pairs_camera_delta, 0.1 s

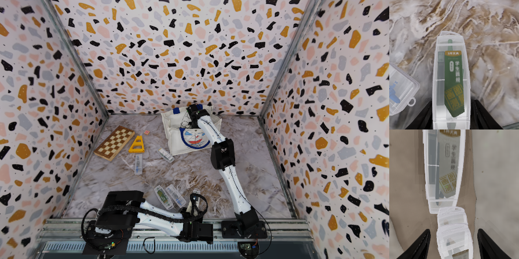R -9 35 1064, -16 44 88, -16 -89 42, 59. L -4 395 808, 14 0 99, 98 16 -14, 49. Camera 884, 2 -65 -76

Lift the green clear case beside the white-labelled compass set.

R: position x=-8 y=-65 z=-69 rotation rx=+5.8 ry=-11.3 rz=+9.2 grip=-1 | L: position x=-7 y=+9 z=+8 rotation rx=-0.9 ry=-0.8 rz=+1.3 grip=-14
